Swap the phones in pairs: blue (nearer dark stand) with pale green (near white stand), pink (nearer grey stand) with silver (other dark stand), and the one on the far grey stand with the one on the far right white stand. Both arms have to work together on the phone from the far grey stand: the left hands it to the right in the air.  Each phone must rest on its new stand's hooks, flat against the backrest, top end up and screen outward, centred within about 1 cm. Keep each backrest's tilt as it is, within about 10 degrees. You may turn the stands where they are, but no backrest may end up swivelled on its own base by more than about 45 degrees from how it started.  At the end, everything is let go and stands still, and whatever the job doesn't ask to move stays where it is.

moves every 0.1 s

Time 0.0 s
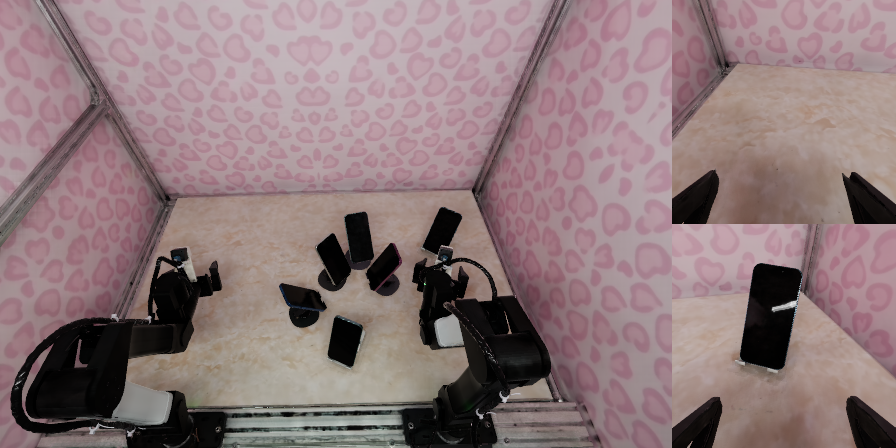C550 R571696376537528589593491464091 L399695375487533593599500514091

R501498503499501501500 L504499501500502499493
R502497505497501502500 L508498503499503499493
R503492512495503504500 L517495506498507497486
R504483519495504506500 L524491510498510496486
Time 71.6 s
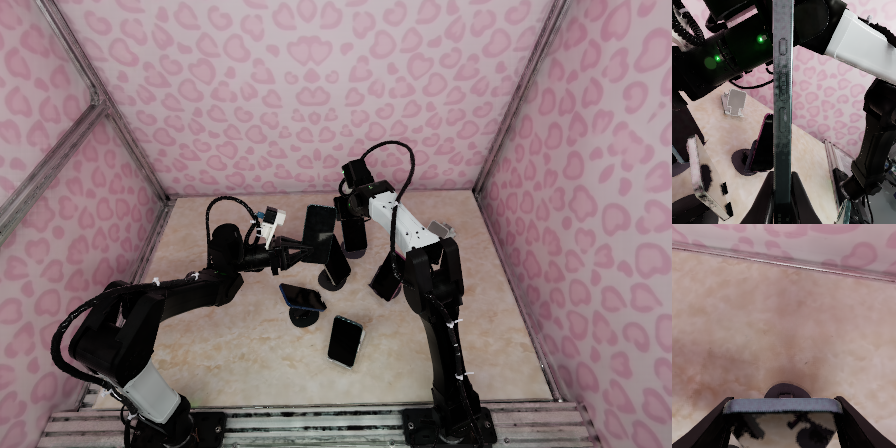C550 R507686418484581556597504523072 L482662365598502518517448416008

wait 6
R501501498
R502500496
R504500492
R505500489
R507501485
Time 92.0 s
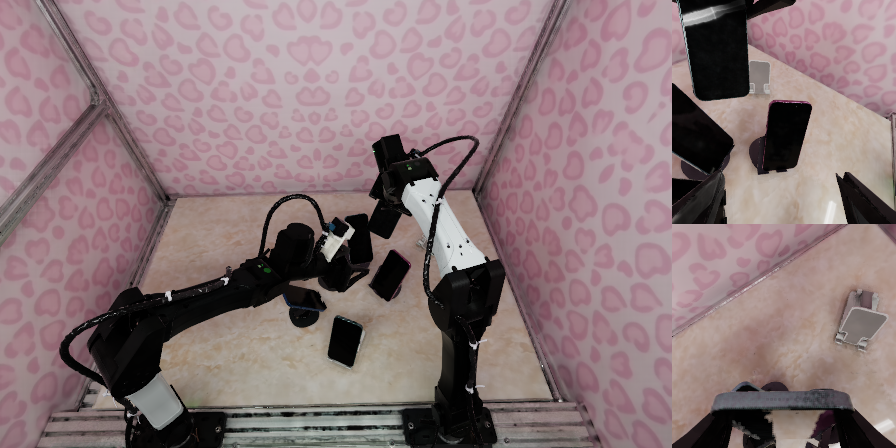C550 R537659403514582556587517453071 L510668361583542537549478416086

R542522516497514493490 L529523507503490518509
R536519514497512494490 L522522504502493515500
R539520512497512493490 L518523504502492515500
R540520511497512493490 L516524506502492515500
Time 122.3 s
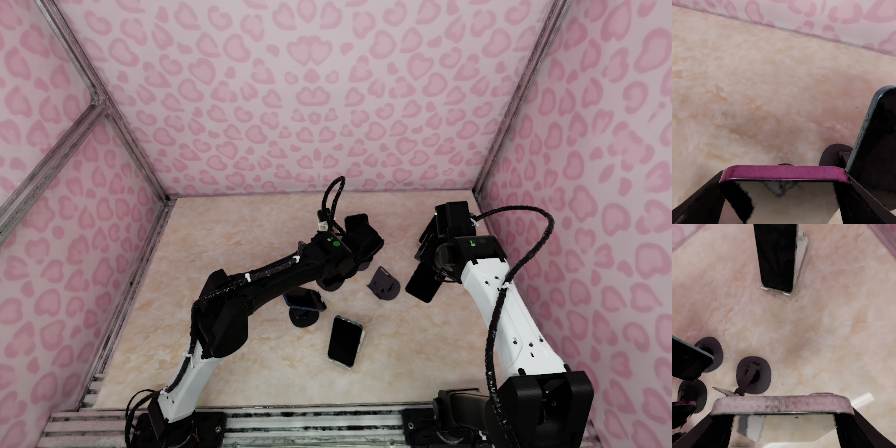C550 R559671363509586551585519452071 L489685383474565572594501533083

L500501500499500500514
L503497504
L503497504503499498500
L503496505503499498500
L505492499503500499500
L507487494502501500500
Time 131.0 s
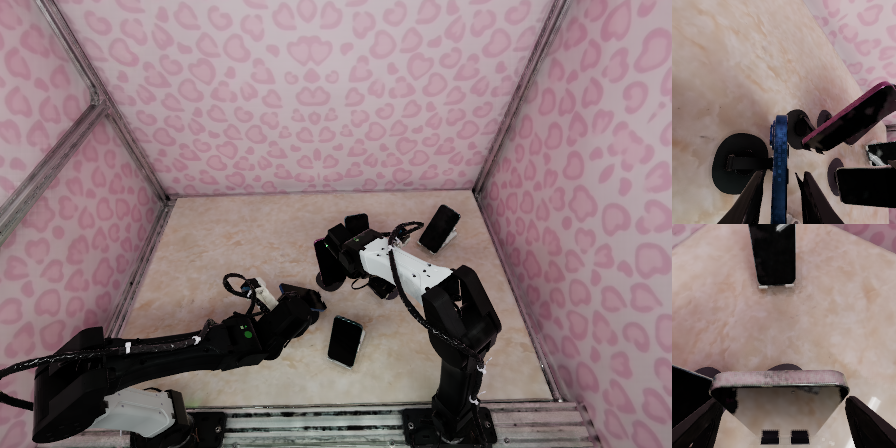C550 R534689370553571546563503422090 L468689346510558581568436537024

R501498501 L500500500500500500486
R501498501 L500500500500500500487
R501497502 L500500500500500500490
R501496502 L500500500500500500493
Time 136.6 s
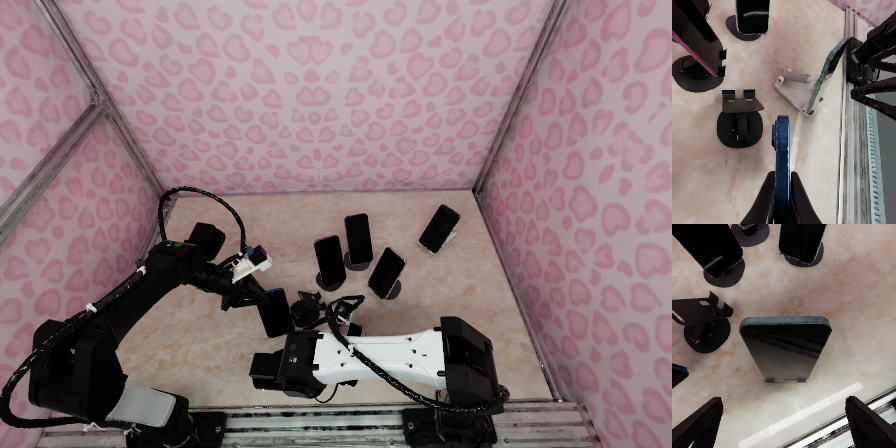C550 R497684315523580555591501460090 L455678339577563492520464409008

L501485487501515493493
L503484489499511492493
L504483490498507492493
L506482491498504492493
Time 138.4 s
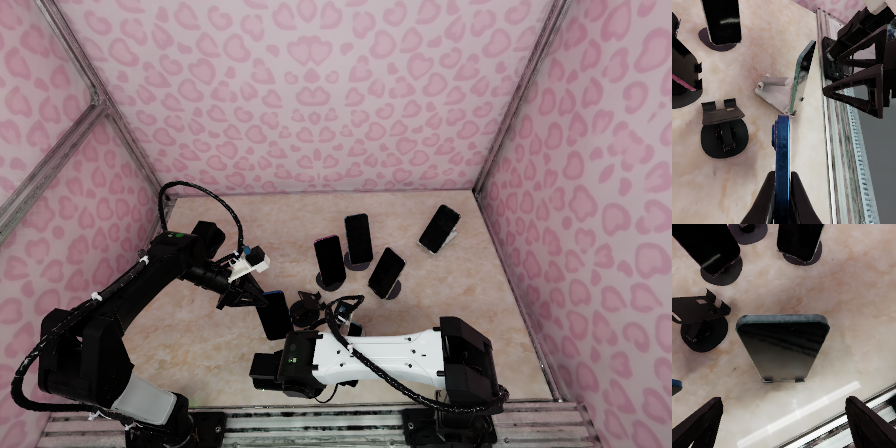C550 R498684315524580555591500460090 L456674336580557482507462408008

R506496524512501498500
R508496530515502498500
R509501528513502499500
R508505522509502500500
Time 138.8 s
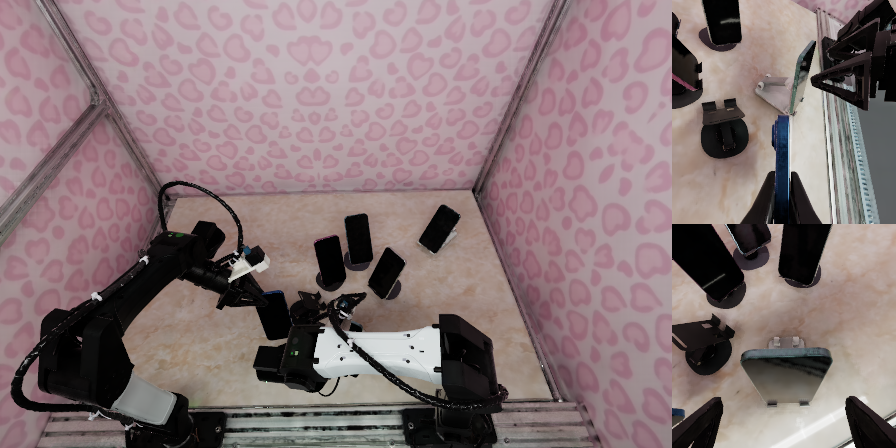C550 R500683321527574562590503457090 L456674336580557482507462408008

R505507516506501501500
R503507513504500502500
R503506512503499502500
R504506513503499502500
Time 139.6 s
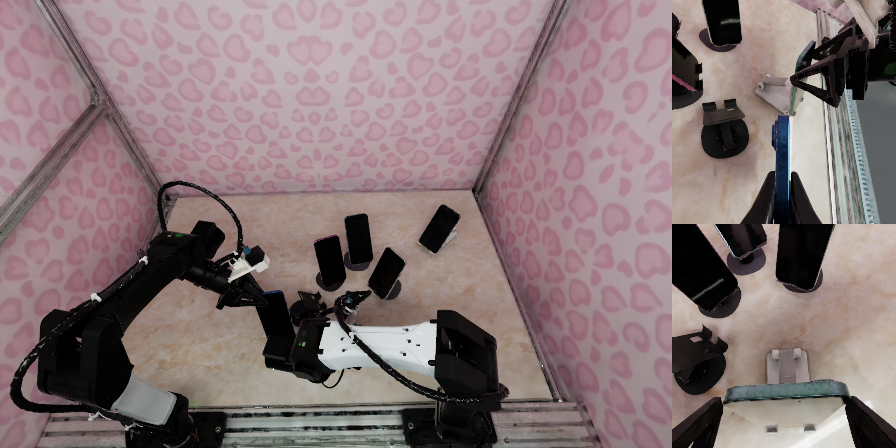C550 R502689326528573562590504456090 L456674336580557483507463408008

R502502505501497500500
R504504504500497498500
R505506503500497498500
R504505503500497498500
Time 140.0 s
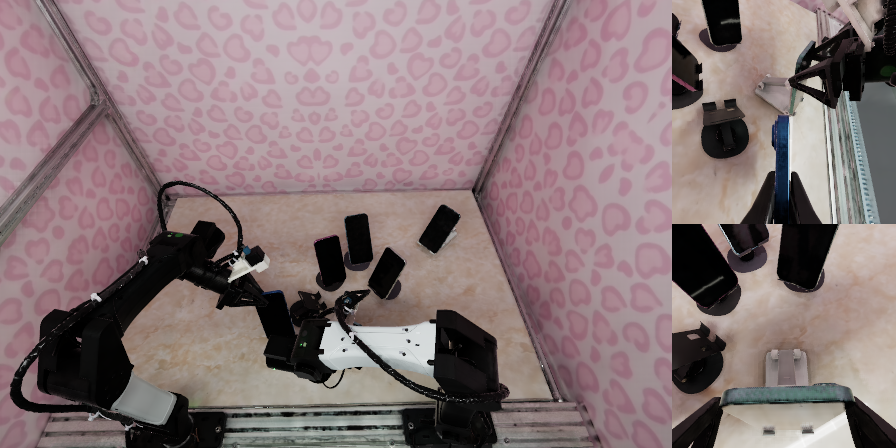C550 R502690326528573562591501458090 L456674336580557483507463407008

R503504503
R502501503
R502501503
R503501503
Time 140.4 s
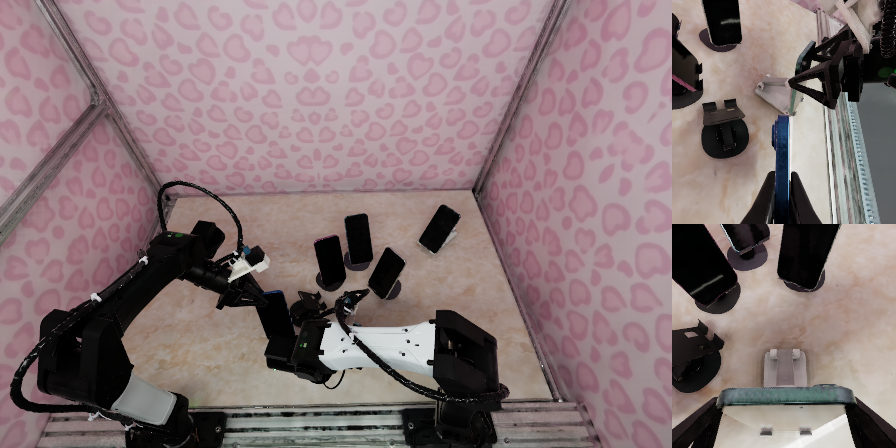C550 R502690326528573562591500459090 L456674336580557483507463407008

R503501503
R502500503
R500498502
R500497502
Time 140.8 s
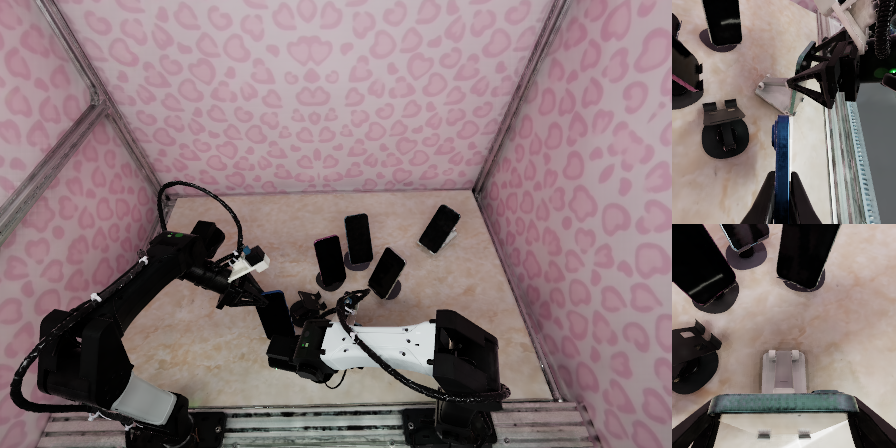C550 R503691327527573562591500460090 L456674337580557483507463407008

R500497501
R501498501
hold
hold
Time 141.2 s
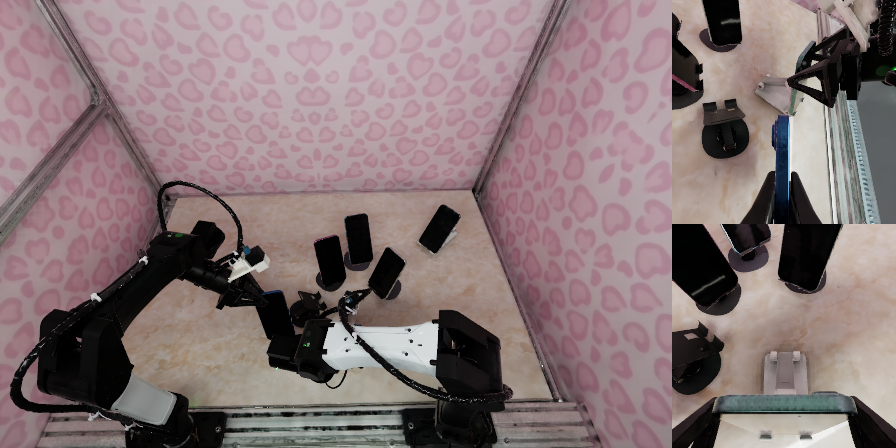C550 R503690327527573563592501460090 L456674337580557483507463407008

hold
R500500500500500500493
R500500500500500500493
R500500500500500500486
R500500500500500500486
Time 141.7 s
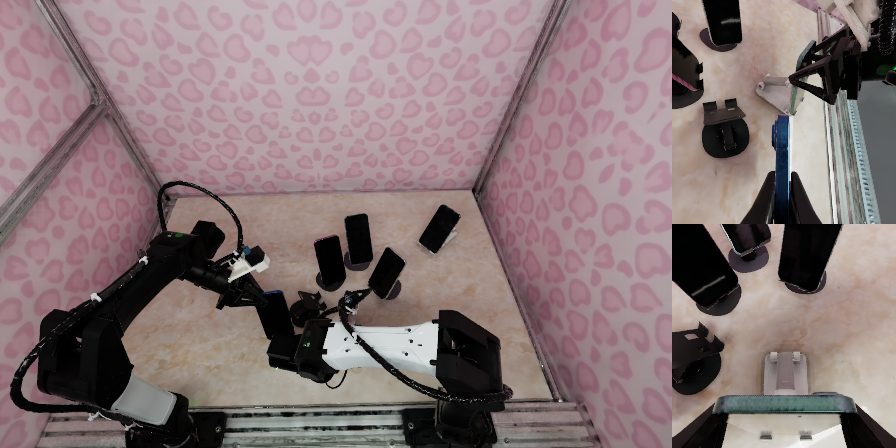C550 R503690327527573563592501460076 L456674337580558483507463407008

R500500500500500500486
R500500500500500500486
R500500500500500500487
R500500500500500500493
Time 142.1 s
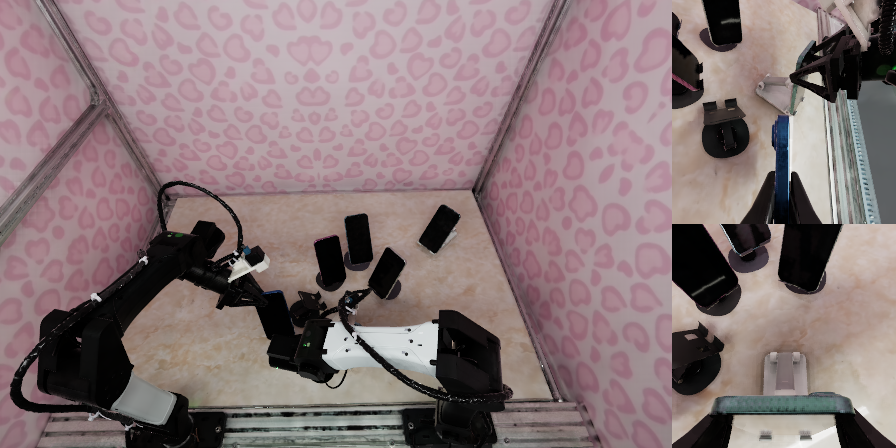C550 R503690327527573563592501460072 L456674337580558483507463407008

R500500500500500500493
R500492501501500499493
R501483501502499498490
R501473500504498495490
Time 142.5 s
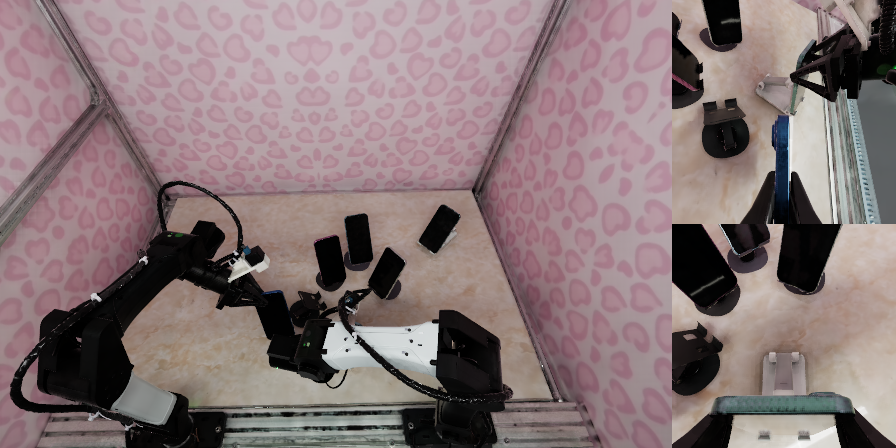C550 R503690327528572563592500460072 L456674337580558483507463407008

R500464500505496494490
R499461499506496496490
R500464496506497497490
R502465495506498499490
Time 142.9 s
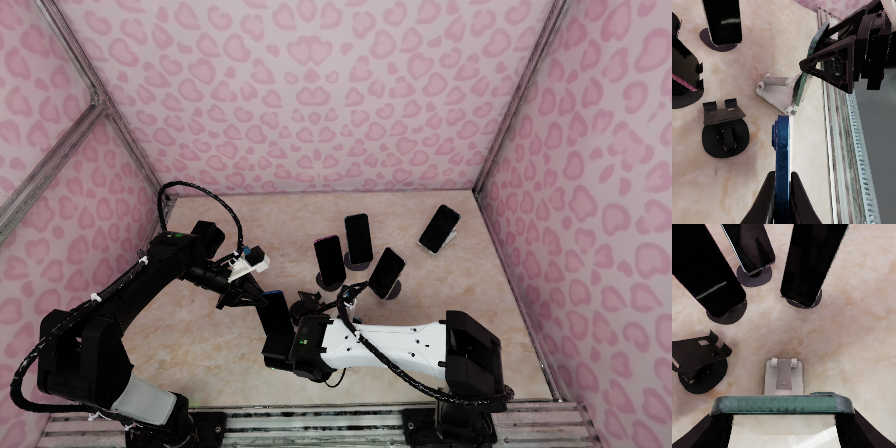C550 R503681327528569566593498463072 L456674337580558483507463407008

R503465495507499501490
R502469493505498504490
R501473491503497505490
R501480488499491504490
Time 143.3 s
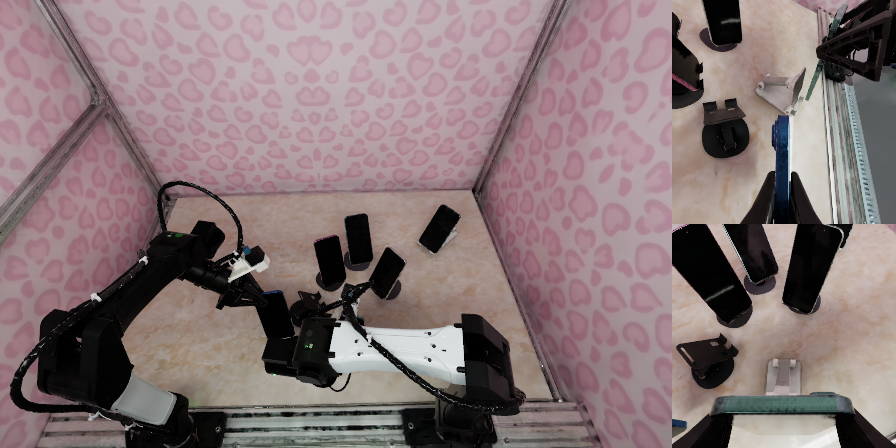C550 R503674324524568569594502465072 L456674337580558483507463407008

R501485486496487502490
R503488488494481499490
R505493489492477496490
R505496494491474495490
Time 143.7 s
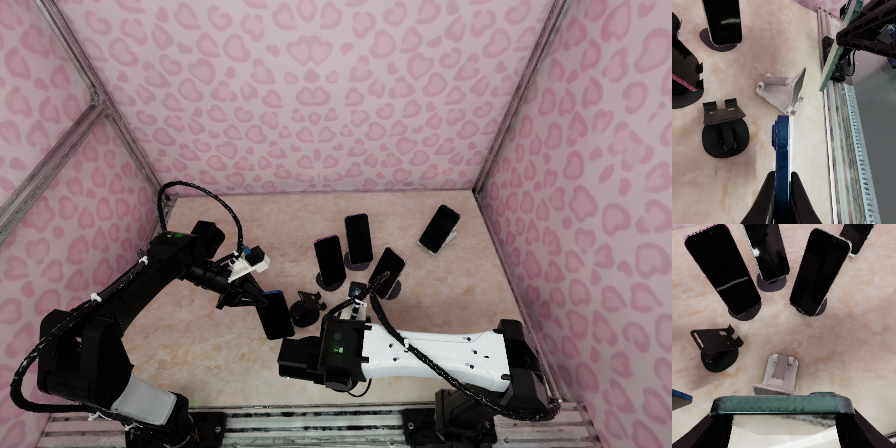C550 R506670322512571570598501481072 L456674337580558483507463407008

R504496498491472494490
R503496503491471495490
R503495507492470495490
R501496510493468495490 L506500497500502501493
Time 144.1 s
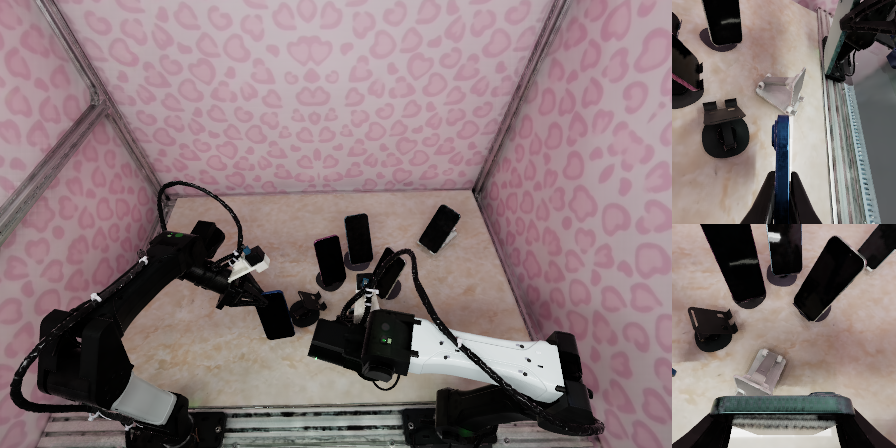C550 R513668324501575566600494505072 L456674337580558483507463407008

R499495511493467496490 L512500494500504501493
R496494512494466497490 L523499489501508502493
R494493513494464499490 L532497484501511502493
R491493512495465500490 L538496482501513503493
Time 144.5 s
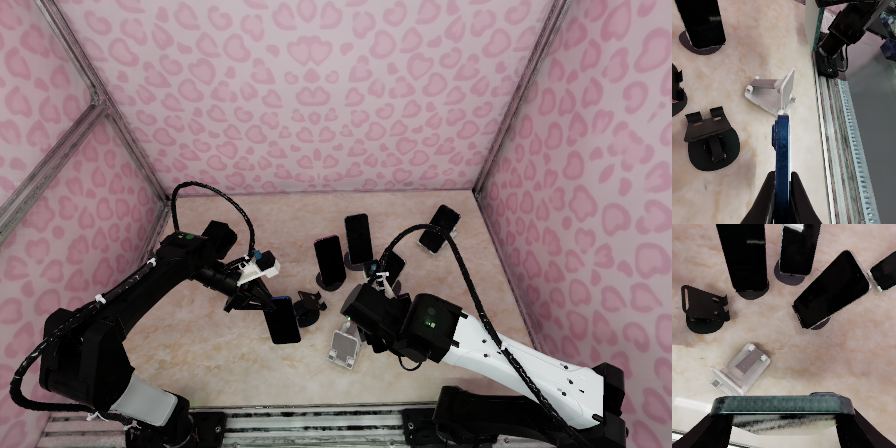C550 R520667329492580559595489529072 L462674332577559476498465407008

R488492511496466501490 L540497482501513503493
R483492509497468503490 L537499485500512504493
R483491510498469504490 L537503485499512505493
R484488511498471506490 L538505485499512506493
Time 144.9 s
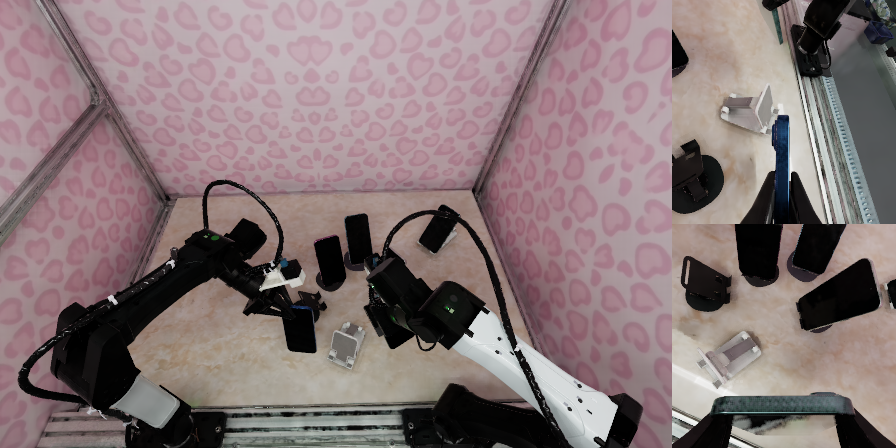C550 R524668332484585550586487549072 L474671326571561466484467407008

R485485512499471507490 L540504483499513506493
R481483510501476509490 L529504489499508504493
R481480512502475509490 L528504488499508504493
R484478515502473508490 L531505485499510505493
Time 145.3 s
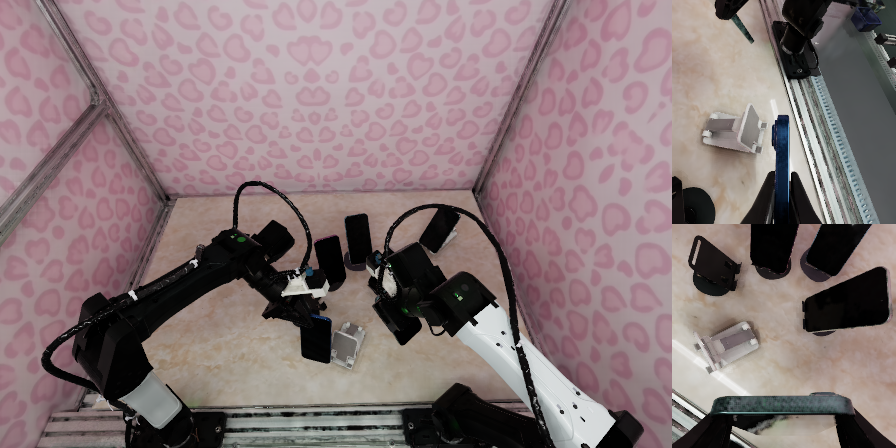C550 R527668334477588542577489563072 L484671322565564459473468409008

R487478517502475508490 L533504487500510505493
R491478519502471507490 L533505483499511506493
R492478518501467507490 L527506483498510506493
R495477521501465507490 L518506489498506506493
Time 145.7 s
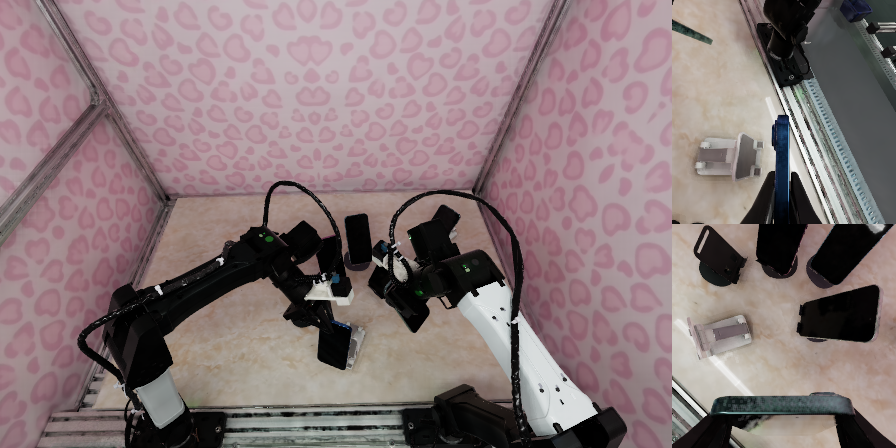C550 R532666340472590534564492576072 L495670318558566452463469412008

R493478519502465507490 L509507493498503505493
R489481513502469508490 L501507496498500505493
R488482509502472508490 L501507498498500504493
R488483508502477509490 L502506498498500503493
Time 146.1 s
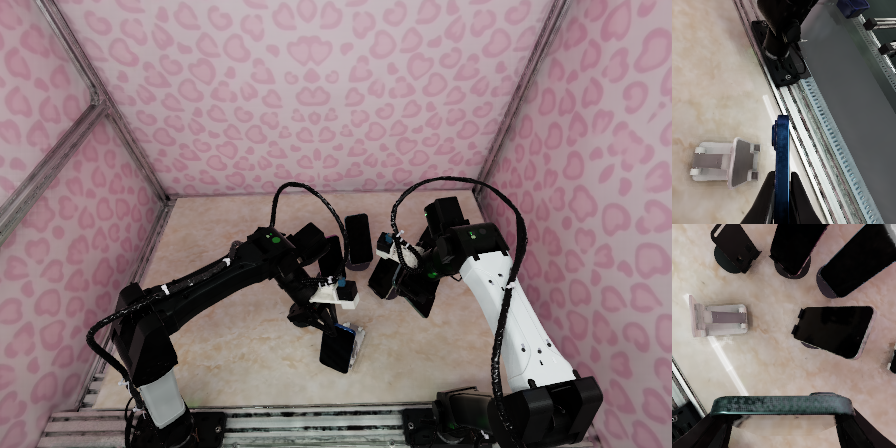C550 R535664345466591523545494589072 L496670317556566451462468413008

R489483509502480509490 L502506499498500503493
R489485509502483509490 L502505499
R487486507502486509490 L501504499
R487486507502487509490 L501502498
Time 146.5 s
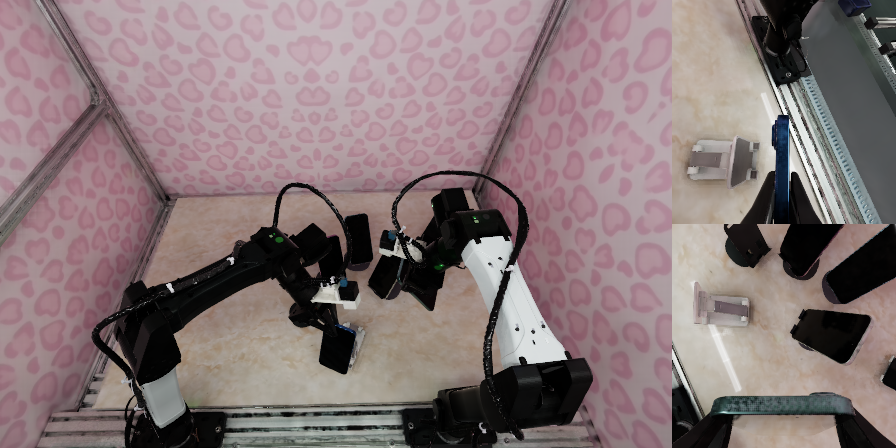C550 R536663347464591518533495594072 L496672317555567450463466413008

R488486508502488510490
R489486510502488510490
R488487508502491510490
R485488506502493510490
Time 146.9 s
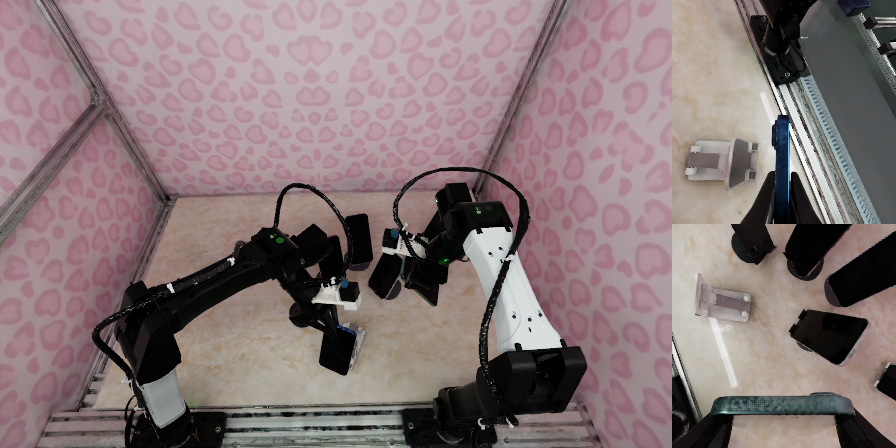C550 R538662348463592515527495596072 L496672316555567450463466414008

R484488504502494510490
R484488505502496510490
R484488506502496510490
R484488506502497510490
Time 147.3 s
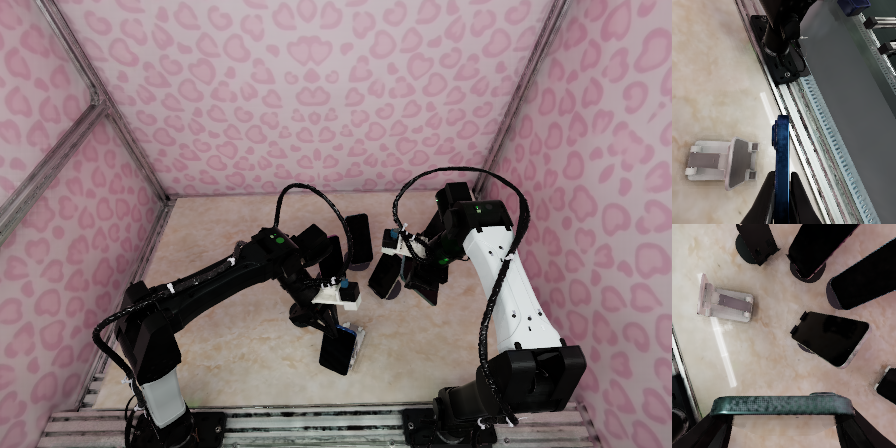C550 R537662348461591514525495597072 L496672316555567450463466414008

R485490505502497509490
R488492502501498508490
R491495501501498506490
R493496501501499504490
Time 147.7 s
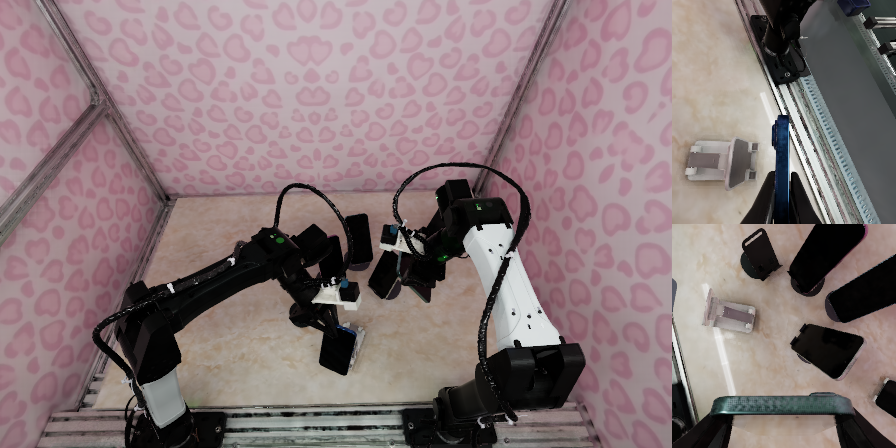C550 R534660349456588514523496597072 L496672316555567450463466414008

R496498501
R498499502
hold
hold
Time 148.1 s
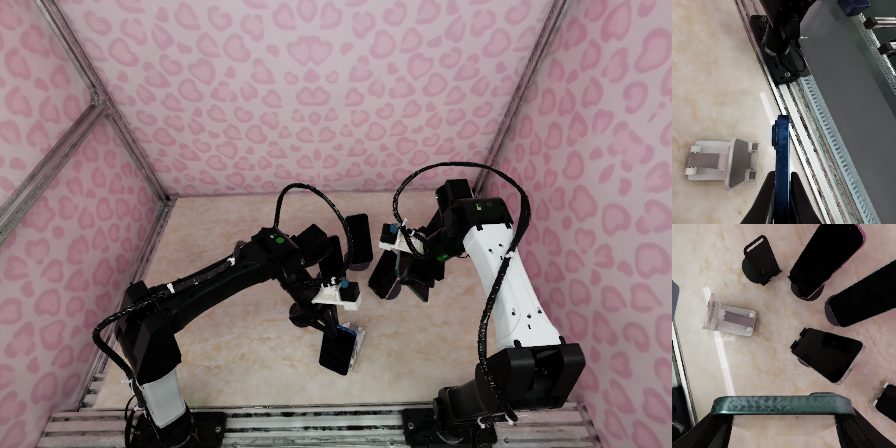C550 R534659349454588515523496597072 L496672316555567450463466414008

hold
hold
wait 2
L501502508500499500493
L502504515500498501493
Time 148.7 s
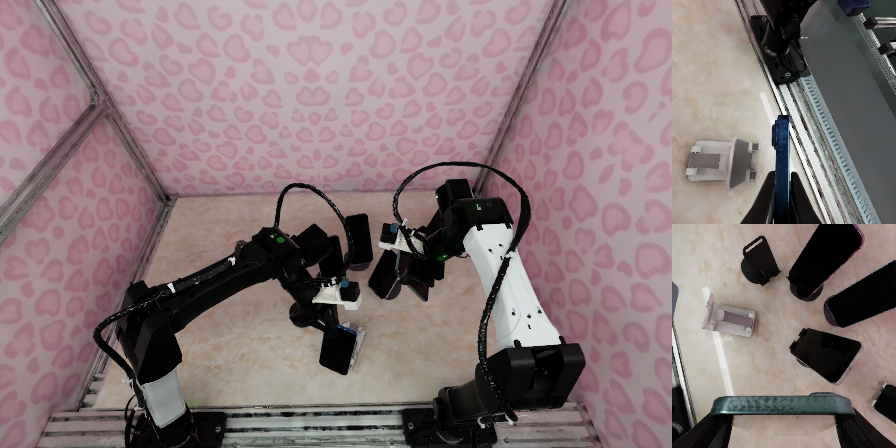C550 R534659349454588515523495597072 L497672317555567450463466414008

L505509525500497500493
L507513531
L505521529502498498493
L504523521502500497493
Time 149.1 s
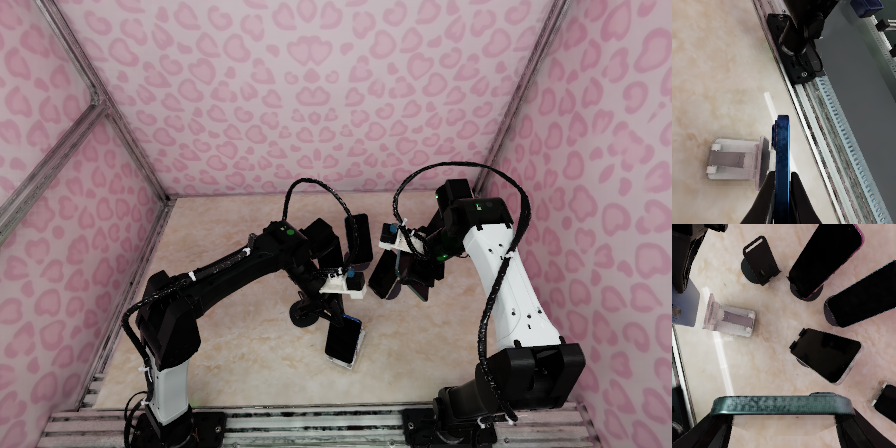C550 R534659349454588515523495597072 L500677325555567451465465413008

L502518510502501496493
L500517505501502497493
L499519504
L499515503
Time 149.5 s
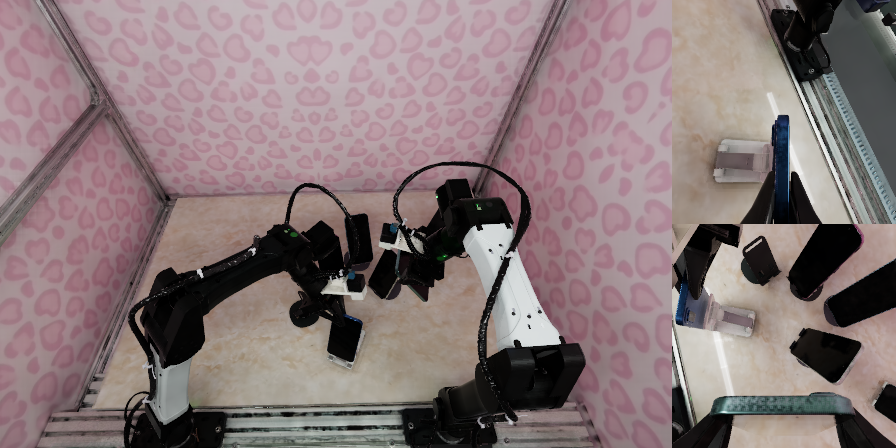C550 R534659349454588515523495597072 L500681326556567451464467413008

L498515502499500499493
L498513502
L498514502498500498493
L498512502
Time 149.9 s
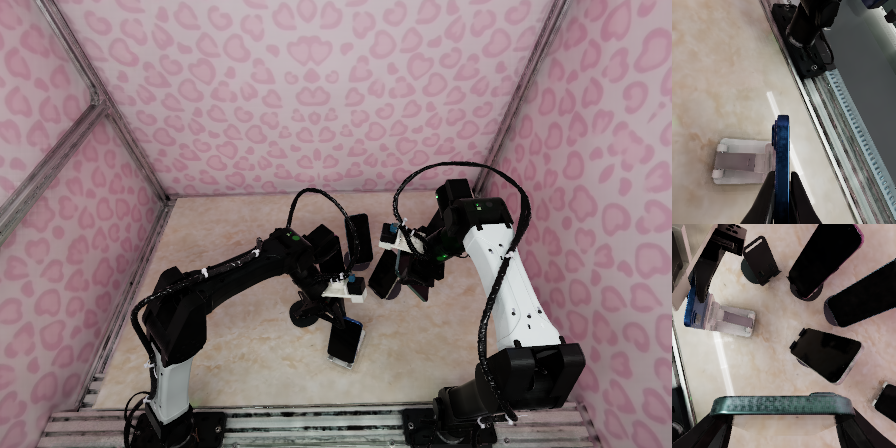C550 R534659349454588515523495597072 L500684326555567451463467413008

L498511499498501499493
L498510497
L499510495499502499493
L499509495
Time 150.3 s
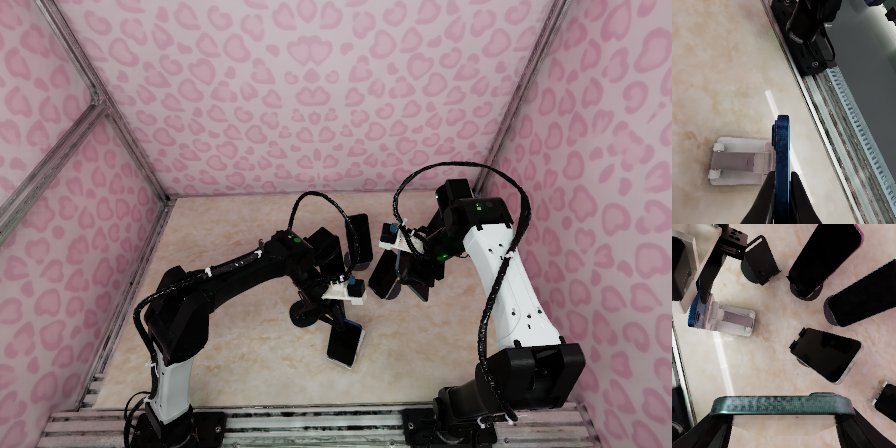C550 R534659349454588515523495597072 L500686326555567450463466413008

L499506496
L498506498
L498506498
L498506498
L498506498
L498506498
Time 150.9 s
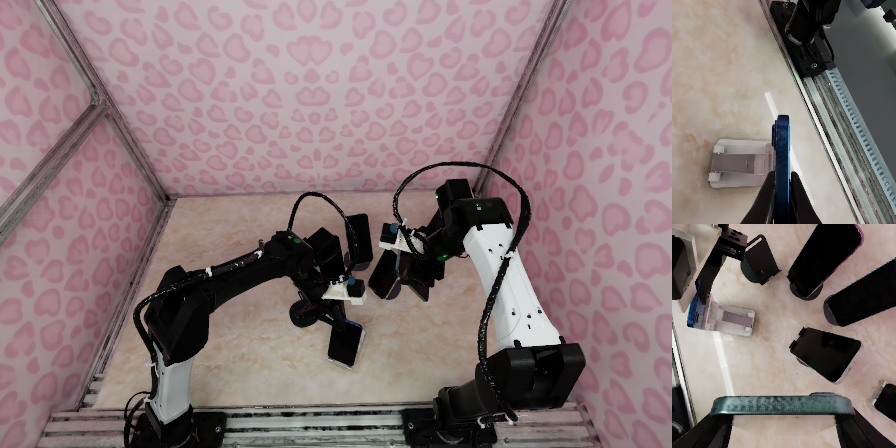C550 R534659349454588515523495597072 L500686326556566450463466414008

L498506498
L498506499
L498505499
L498505499
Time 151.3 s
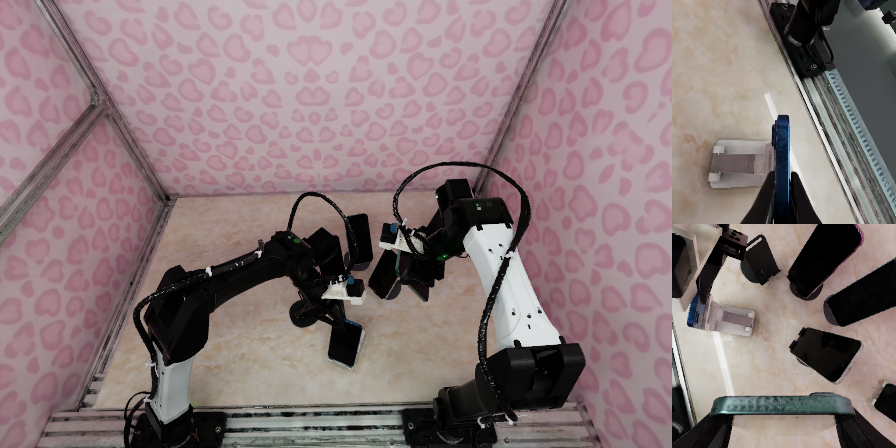C550 R534659349454588515523495597072 L500686326556566449463465414008

L498505499
L498505499501501501537
L498505499501501501537
L498504499501501501526
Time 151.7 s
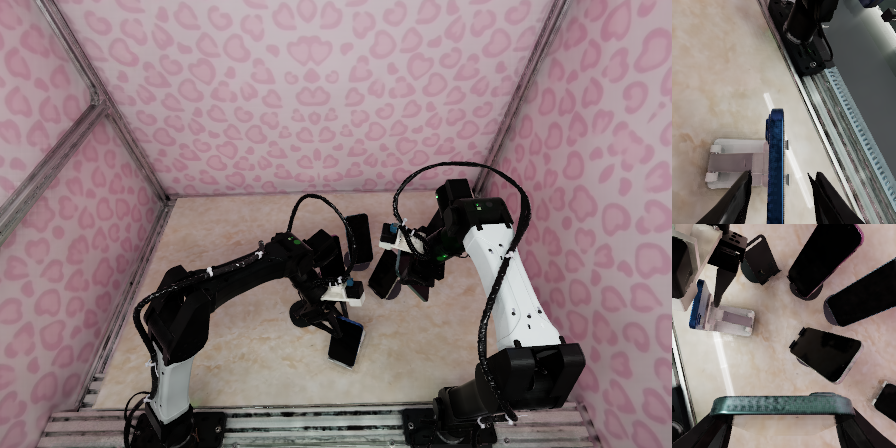C550 R534659349454588515523495597072 L500687325556565449462465414043

hold
hold
hold
L495496504500499502500
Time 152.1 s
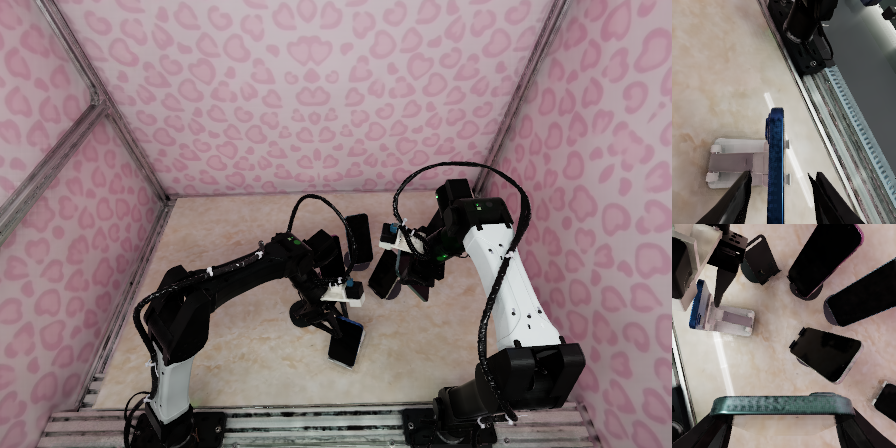C550 R534659349454588515523495597072 L500688325555566449461466414043

L491492508498498502500
L487487510497498503500
L485483512497498503500
R494501499499498500490 L481481514497497503500
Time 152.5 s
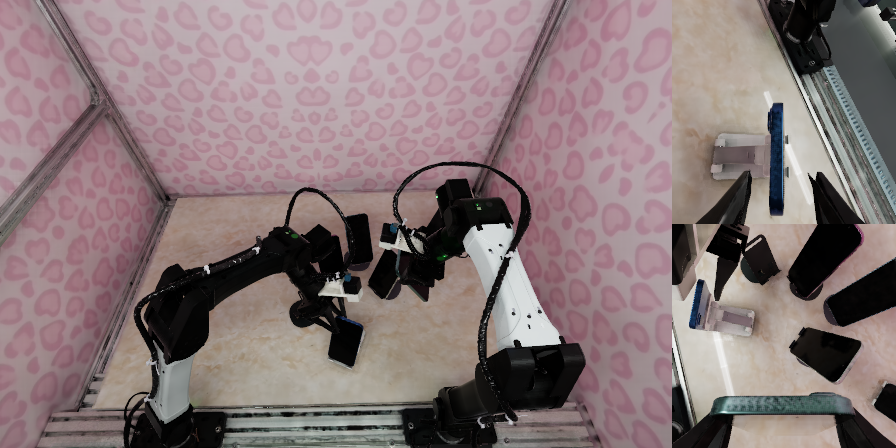C550 R534659349454588515523495597072 L498684327555566449462465414043

R488502498499495500490 L479481513497498503500
R476505496499491500490 L473481514500496500500
R468507495498488500490 L468480516503494497500
R461508496498486500490 L459483515504489496500
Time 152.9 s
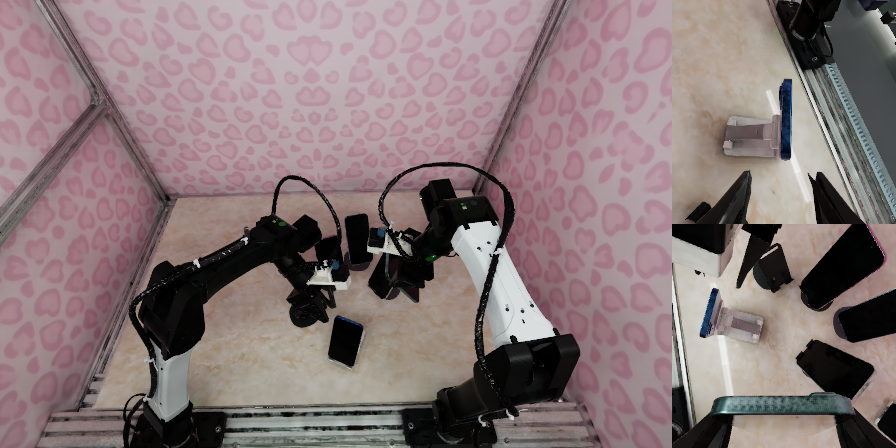C550 R526661348453588509513497599072 L490682333557566451467465413043

R459509497498485500490 L454481512505486496500
R463507499499487500490 L460481510506487495500
R463506498499487500490 L463481511507486495500
R462506499499487500490 L463483512506486495500
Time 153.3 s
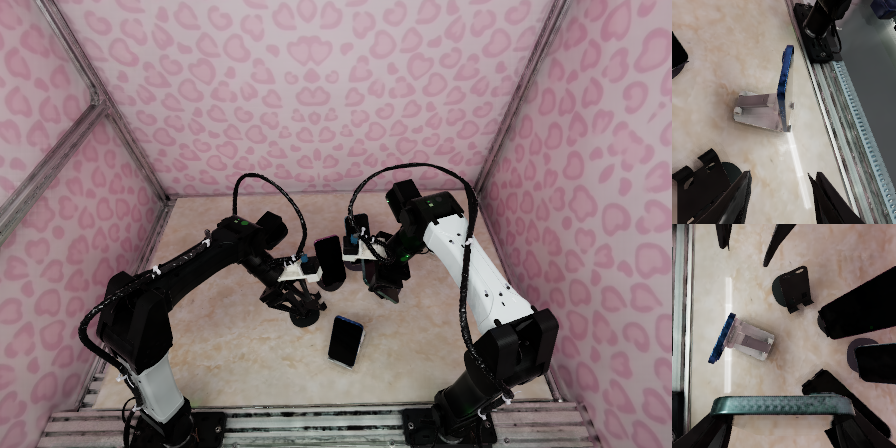C550 R513664347453588499496500600072 L477678335565566463479469407043

R459507498499485500490 L459483511505484495500
R458509498498485500490 L458480512505483495500
R458510497498484500490 L458480509505484495500
R457510497499484500490 L459479508505485495500
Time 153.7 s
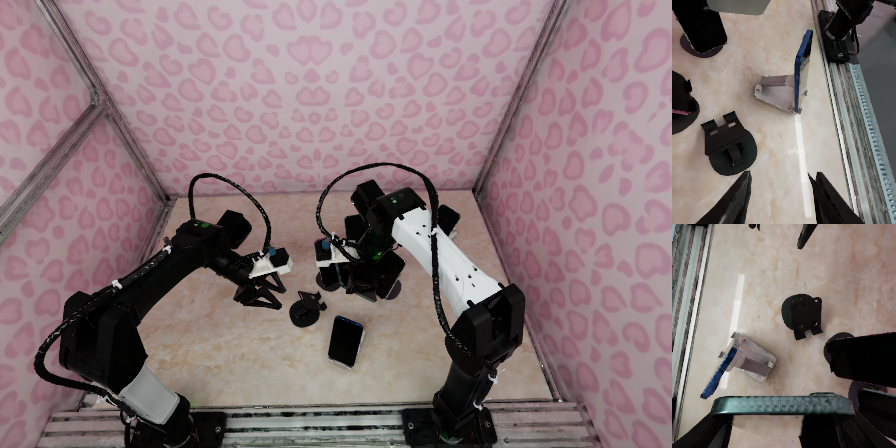C550 R499667347455589489481502598072 L462675339572566478495473404043

R459510496499484500490 L458481507504485495500
R461509495499484500490 L458481505504485494500
R464508495498484500490 L458481503503485494500
R471507493498486500490 L459480501502486493500
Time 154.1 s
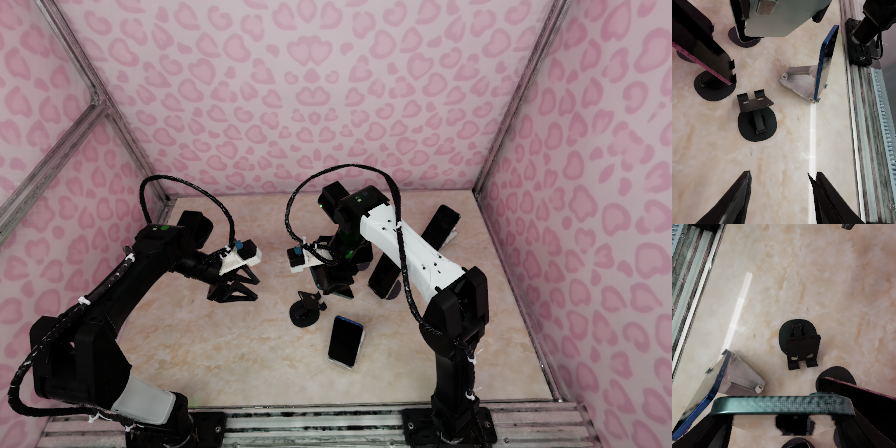C550 R485670348457589483466501594072 L448672343575566495512479403043

R477506491497488500490 L460480501502486493500
R482505489496489500490 L461481500502486493500
R489502490497492500490 L475484496501491494500
R495501491497494501490 L479484495501492493500
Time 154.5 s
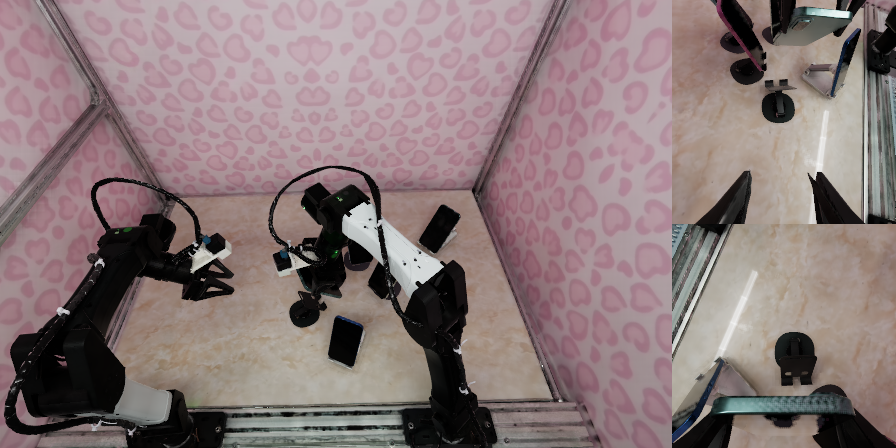C550 R479672347459589480458501591072 L435669345576564508526481405043

R500500490496496501490 L482484496501493493500
R501499491497497501490 L479484497502492493500
R500499491497497501490 L481484498502492494500
R500499492497498501490 L488484497502495494500
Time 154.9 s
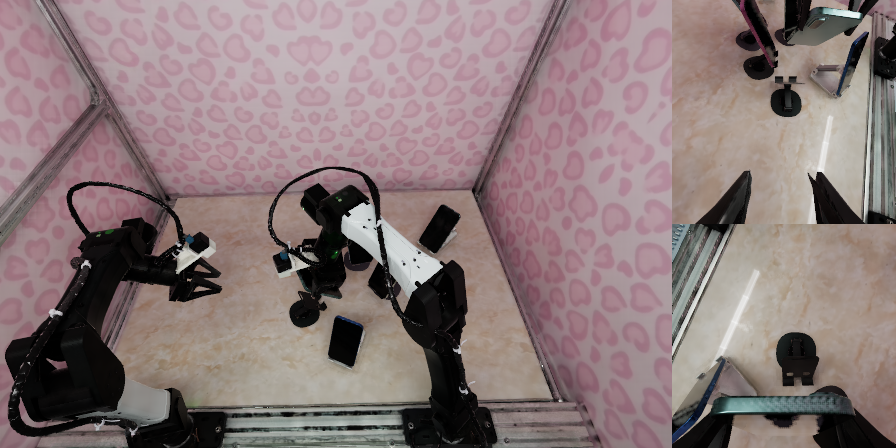C550 R479672347460589479457502590072 L427668346577563514533481407043

R500499492497498501490 L491483497503495495500
R500499494497498501490 L493483498503496495500
R500499495 L493483499503496495500
R500500497 L494483499503496495500
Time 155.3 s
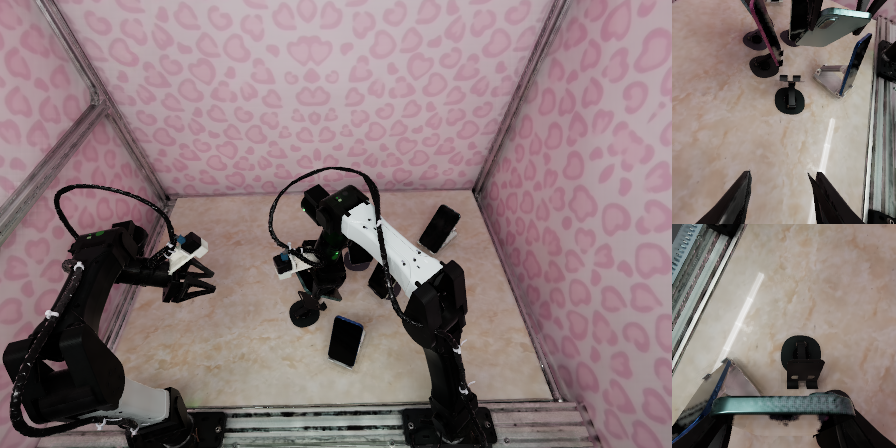C550 R480671345459588476455504589072 L424667346577562517535481408043

L494482499503496495500
L493483500503495495500
L495483500503496495500
L498484500502497496500
